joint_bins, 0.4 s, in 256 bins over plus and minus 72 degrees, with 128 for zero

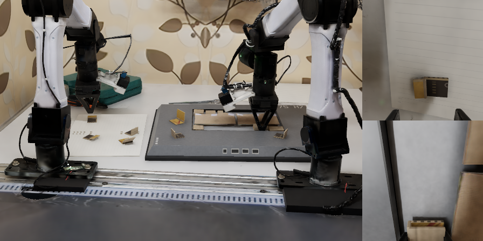R joints 26 97 59 -51 1 -69, 259 -180 44, 2 1 -100, 100 8 2, 26. L joints -1 101 66 -46 -2 78, 344 307 52, 16 4 -99, -97 -19 -16, 49. Camera -973 -93 534, 93 10 -37, 10 -99 0

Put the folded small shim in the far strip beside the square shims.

128 128 128 128 128 128 66 128 128 128 128 128 128 133
